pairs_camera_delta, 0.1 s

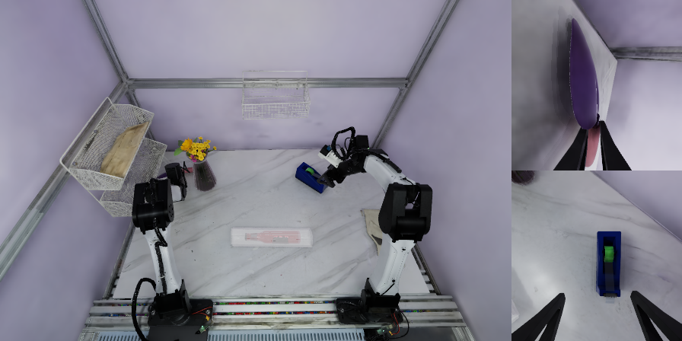R 294 16 972, -50 23 84, 63 -56 53, 92. L -379 13 1100, -33 -31 89, -18 -90 -39, 17. Camera 882, 0 -64 -77

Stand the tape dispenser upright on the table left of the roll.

R: position x=+5 y=-16 z=+16 rotation rx=+2.4 ry=+1.4 rz=+1.8 grip=+1 | L: position x=+1 y=+3 z=+5 rotation rx=-1.2 ry=+0.8 rz=+0.7 grip=-17
